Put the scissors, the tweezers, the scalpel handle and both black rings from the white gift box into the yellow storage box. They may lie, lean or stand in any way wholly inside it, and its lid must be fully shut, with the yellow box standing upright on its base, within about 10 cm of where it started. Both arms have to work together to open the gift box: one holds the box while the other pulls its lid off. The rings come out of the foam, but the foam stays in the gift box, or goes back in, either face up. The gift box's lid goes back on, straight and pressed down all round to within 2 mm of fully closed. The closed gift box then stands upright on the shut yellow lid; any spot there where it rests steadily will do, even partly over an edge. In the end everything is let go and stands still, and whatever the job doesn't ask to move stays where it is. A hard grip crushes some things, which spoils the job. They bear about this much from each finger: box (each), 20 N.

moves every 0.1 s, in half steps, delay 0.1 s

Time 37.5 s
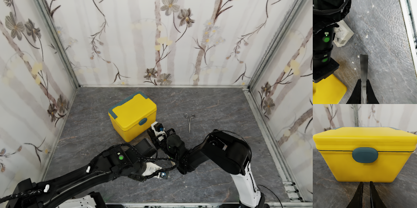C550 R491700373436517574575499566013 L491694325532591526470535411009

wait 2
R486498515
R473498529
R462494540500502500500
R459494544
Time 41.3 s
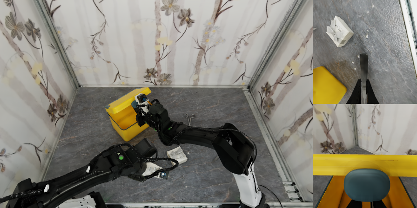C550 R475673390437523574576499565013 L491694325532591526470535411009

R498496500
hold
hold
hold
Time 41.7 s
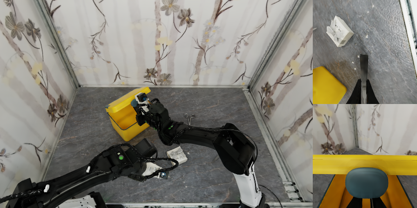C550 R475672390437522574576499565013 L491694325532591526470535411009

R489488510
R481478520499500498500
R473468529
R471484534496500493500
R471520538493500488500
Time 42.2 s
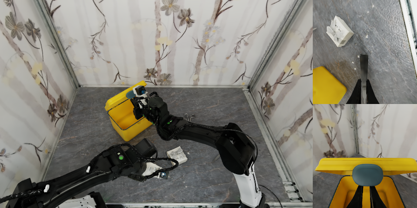C550 R472659393436515575576500565013 L491694325532591526470535411009

R470554540487500485500
R465578543488500483500
R463580543490500483500
R463570543491500486500
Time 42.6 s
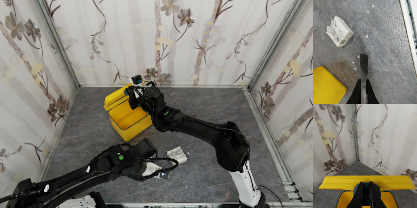C550 R467650399436510576576501565013 L491694325532591526470535411009

R463562543495500486500
R463564545495500486500
R462568547494500488500
R463576545495500486500
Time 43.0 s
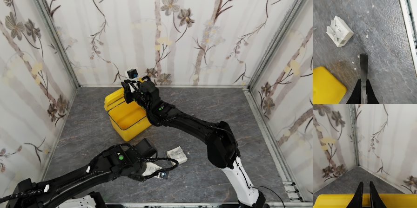C550 R462645404435505576576502565013 L491694325532591526470535411009

R463582543493500486500
R464586541493498484500
R464586541493498484500
R474592531492500482500
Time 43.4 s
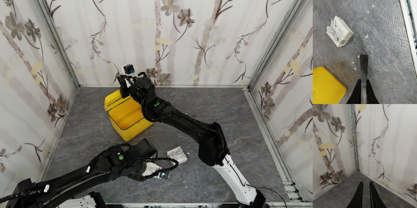C550 R457642410435500576576503565013 L491694325532591526470535411009

R482600523489500479500
R488604516487500478500
R489598514488500481500
R489594514490500481500
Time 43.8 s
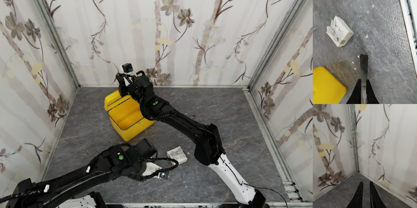C550 R456643411435500576576502565013 L491694325532591526470535411009

R489594514490500481500
R489588514490500483500
R491584512489500485500
R491580512487500485500
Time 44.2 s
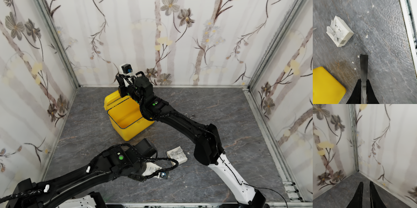C550 R455644412435500576576500565013 L491694325532591526470535411009

R494572509489500487500
R499548506490500489500
R502506500
R503454495506500508500
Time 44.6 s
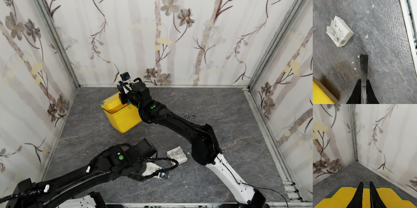C550 R454662414436515575576498565013 L491694325532591526470535411009

R502426492511500515500
R502424492513500515500
R502426492513500515500
R502430492511500513500
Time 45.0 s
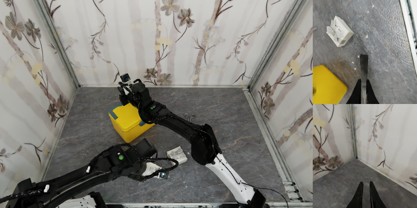C550 R455663414436516575576498565013 L491694325532591526470535411009

R502438492510500511500
R502446492506500508500
R503460495505500505500
R503480497
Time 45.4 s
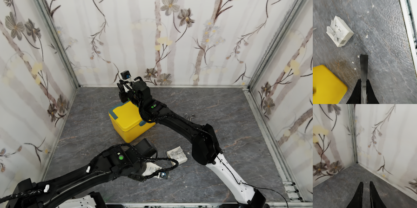C550 R455656414435510576576499565013 L491694325532591526470535411009

hold
R498518500
R498526501
R498526501
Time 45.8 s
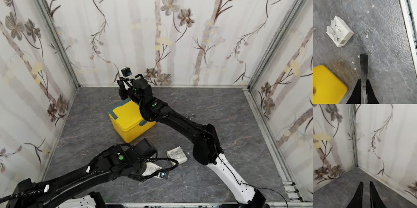C550 R455652413435507576576499565013 L491694325532591526470535411009

R498526501
R498526501
R498524501
R498520501
R498516501
R500516502
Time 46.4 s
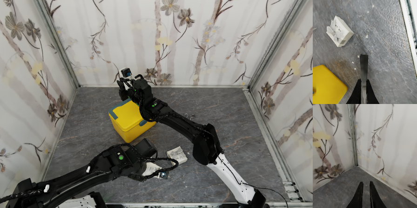C550 R455653413435507576576499565013 L491694325532591526470535411009

R509504490501500502500
R520492476504500507500
R534482459506500508500
R547440449511500515500
R554416435516500518500
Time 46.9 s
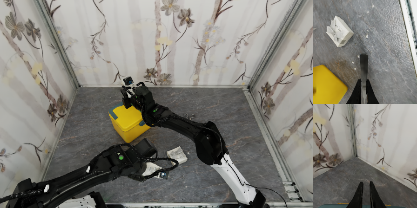C550 R459666410436518575576497565013 L491694325532591526470535411009

R558414427516500520500
R563434416512500517500
R566454413509502514500
R575470409507502512500
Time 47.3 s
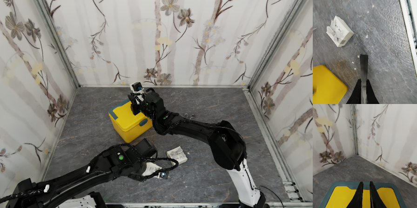C550 R470664398436517575575498566013 L491694325532591526470535411009

R580474406507502512500
R581480408508504516500
R578484411510504519500
R556512435512504519500
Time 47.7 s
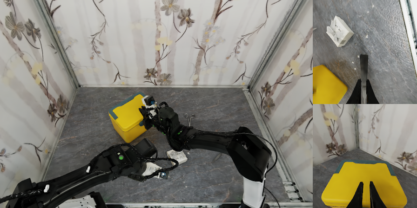C550 R484668381436519574575497566013 L491694325532591526470535411009

R537538457510504519500
R513566487508504516500
R500586502507504514500
R492598508504504509500
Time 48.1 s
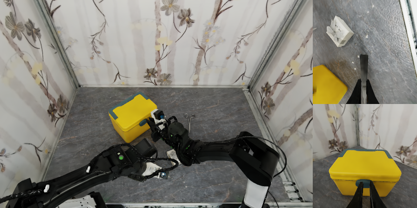C550 R491679373435516575575498566013 L491694325532591526470535411009

R495594505503502507500
R497572503501502506500
R498560501501502506500
R498534501501502506500
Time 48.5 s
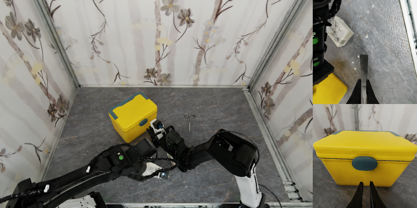C550 R491697373436519574575497566013 L491694325532591526470535411009

R498516501501502506500
R498500501503502507500
R498498501503502507500
R498500501501502506500
